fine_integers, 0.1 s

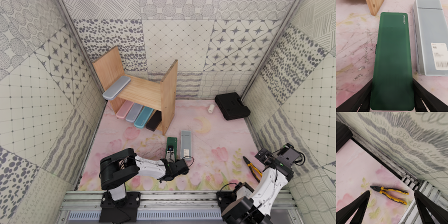R 152 -485 152, 41 -50 -76, -77 -64 0, 92. L 197 41 22, 63 -6 -77, -6 -100 2, 69. Camera -122 63 898, 63 -1 -78, 0 -100 1
15169,-48467,15176,24454,-11431,8992,9160,19665,4106,2216,29184,-776,10414,6865

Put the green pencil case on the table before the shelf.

15165,-48458,15149,24464,-11435,8978,9160,19732,4431,2284,29255,-819,10571,5314
